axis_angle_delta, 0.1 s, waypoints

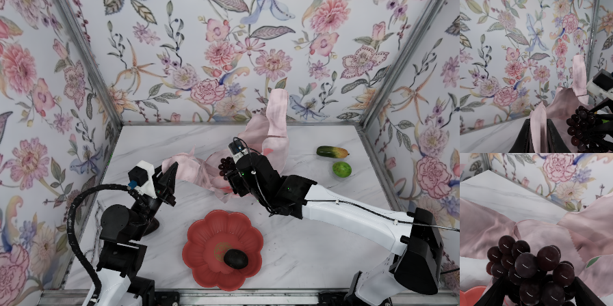R 319 26 246, 79 31 -52, 47 -86 20, 69. L 261 209 335, 87 -43 25, -45 -89 2, 17. Camera -135 59 868, 64 0 -77, 0 -100 0

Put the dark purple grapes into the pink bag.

right position: -0.8 0.5 -0.8; rotation: -0.60 0.65 0.46 12.1; gripper: 6.2
left rotation: -0.18 0.86 0.48 0.2; gripper: 0.0
